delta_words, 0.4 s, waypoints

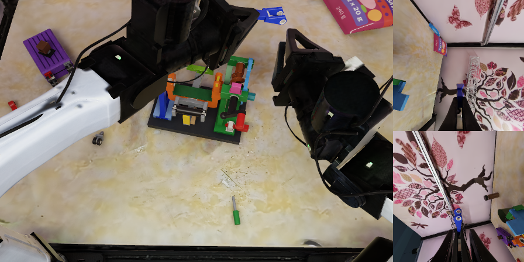R 146 416 339, -16 8 98, -22 97 -11, 27. L 82 403 378, 77 24 59, 22 -97 11, 7. Camera 712, -1 91 41, 100 1 0

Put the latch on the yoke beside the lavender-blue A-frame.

R left 9 up 36 near 18 tipaway 23 ccw 4 tipright 17 open 14 L close 7
